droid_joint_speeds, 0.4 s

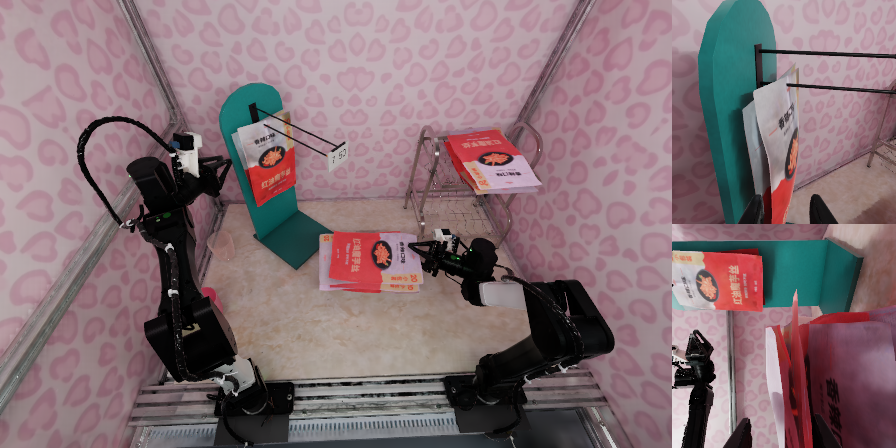R joints 2 87 28 53 -58 84, 342 -148 186, 49 87 -7, -3 -6 -100, 32. L joints 25 88 88 0 57 -1, 445 360 445, 86 -51 -1, -51 -86 2, 27. Camera -145 95 870, 66 -2 -75, -3 -100 0

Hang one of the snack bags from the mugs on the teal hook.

[0.01, 0.03, 0.00, 0.07, 0.00, 0.02, 0.90, 0.00, 0.00, 0.00, 0.00, 0.00, 0.00, 0.70]
